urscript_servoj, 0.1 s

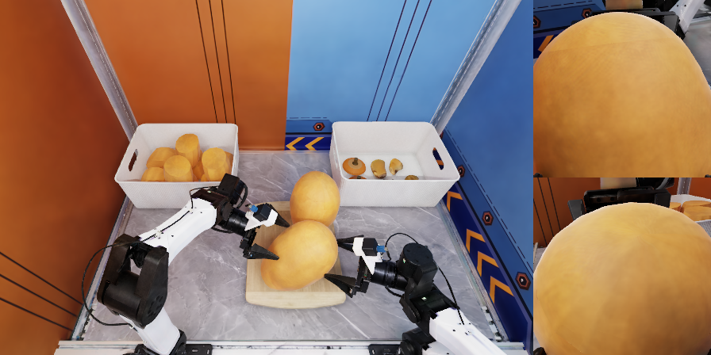R joints 18 44 13 20 -52 -7, 191 -106 184, 34 93 -11, 94 -35 -1, 93. L joints -23 96 69 -47 73 75, 237 29 197, -30 -91 -28, -94 32 -5, 93. Camera -129 57 873, 65 1 -76, 0 -100 -1
servoj([0.3072, 0.7595, 0.2202, 0.3557, -0.9055, -0.1157]) # right
rq_move(0) # right
servoj([-0.3931, 1.6747, 1.2071, -0.8128, 1.2743, 1.3036]) # left
rq_move(1) # left

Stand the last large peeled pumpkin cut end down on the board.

servoj([0.3729, 0.8082, 0.2486, 0.4104, -0.8232, -0.0956]) # right
servoj([-0.3903, 1.6893, 1.2191, -0.8826, 1.2764, 1.3682]) # left
